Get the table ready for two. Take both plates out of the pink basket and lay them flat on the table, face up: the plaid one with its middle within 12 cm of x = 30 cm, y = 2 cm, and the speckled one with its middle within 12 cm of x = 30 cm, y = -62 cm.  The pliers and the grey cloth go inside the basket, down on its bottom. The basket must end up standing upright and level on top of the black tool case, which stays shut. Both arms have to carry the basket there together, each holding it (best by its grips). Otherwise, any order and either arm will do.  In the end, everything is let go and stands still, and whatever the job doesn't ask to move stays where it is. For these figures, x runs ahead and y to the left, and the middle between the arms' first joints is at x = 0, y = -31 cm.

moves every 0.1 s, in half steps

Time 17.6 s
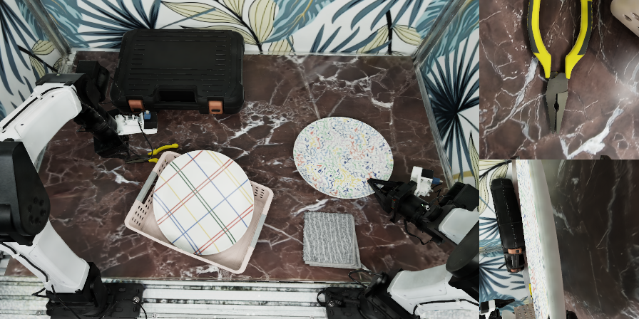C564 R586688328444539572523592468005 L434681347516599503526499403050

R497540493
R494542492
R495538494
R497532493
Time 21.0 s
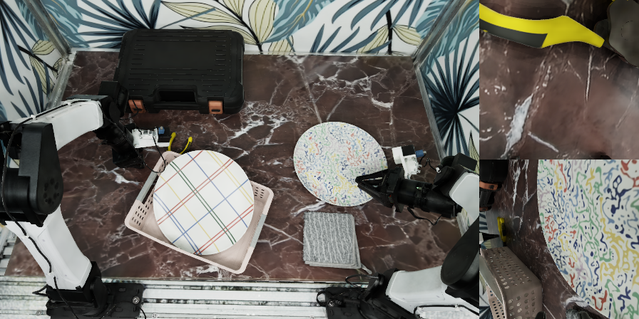C564 R574680325428555542553583483020 L437700349516599503522499403050

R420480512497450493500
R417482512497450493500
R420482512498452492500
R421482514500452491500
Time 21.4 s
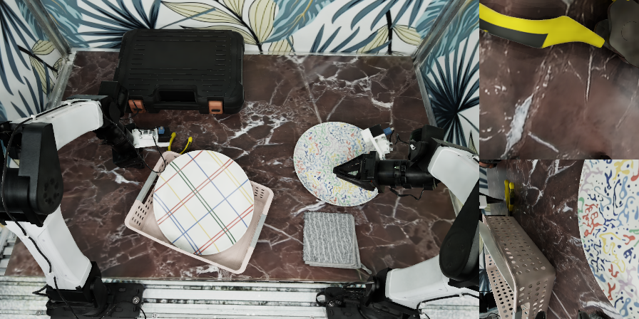C564 R561676329419554523556583500020 L437700349516599503523499403050

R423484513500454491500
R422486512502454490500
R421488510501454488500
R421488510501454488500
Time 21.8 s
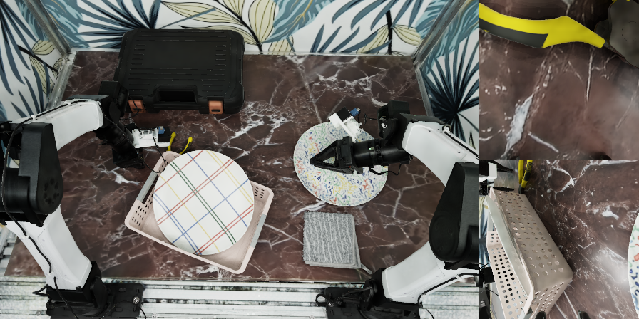C564 R547673334416554506555582517020 L437700349516599503523499403050

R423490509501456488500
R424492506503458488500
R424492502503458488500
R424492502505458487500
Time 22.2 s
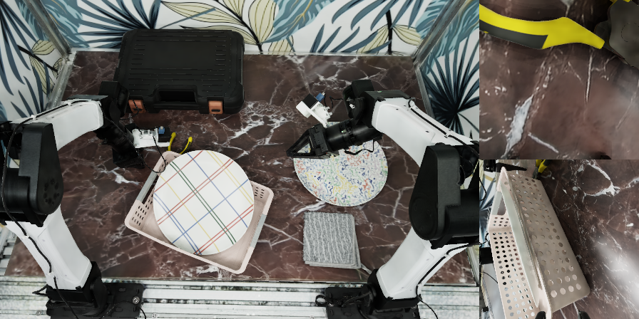C564 R534671338417555492551580531020 L438700349516599503523499403050

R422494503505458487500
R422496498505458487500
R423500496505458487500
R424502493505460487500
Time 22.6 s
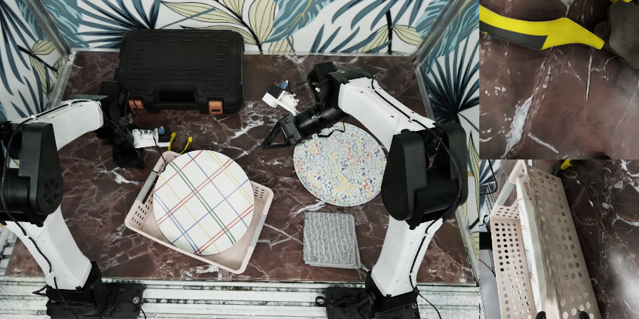C564 R518668342421558478543577547020 L438700349516599503523499403050

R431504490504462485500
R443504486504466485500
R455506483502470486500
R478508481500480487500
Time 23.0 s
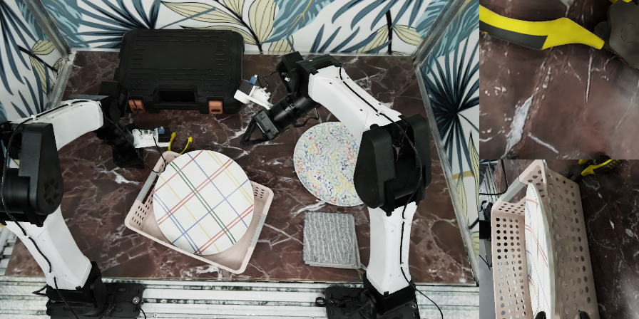C564 R507668343426560469536574557020 L438700349516599503523499403050

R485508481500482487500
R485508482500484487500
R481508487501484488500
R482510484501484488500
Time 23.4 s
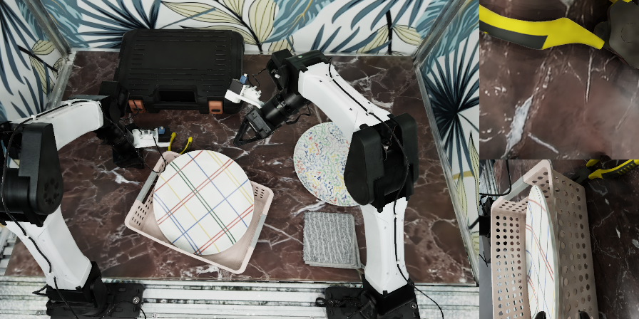C564 R503668343428561466533573560020 L438700349516599503523499403050

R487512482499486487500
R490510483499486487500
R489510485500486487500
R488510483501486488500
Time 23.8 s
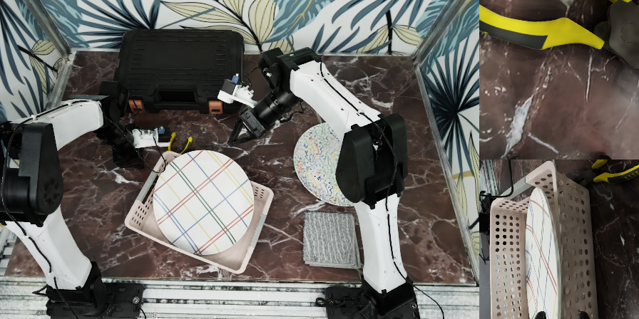C564 R500668343430562464531571563020 L438700349516599503523499403050

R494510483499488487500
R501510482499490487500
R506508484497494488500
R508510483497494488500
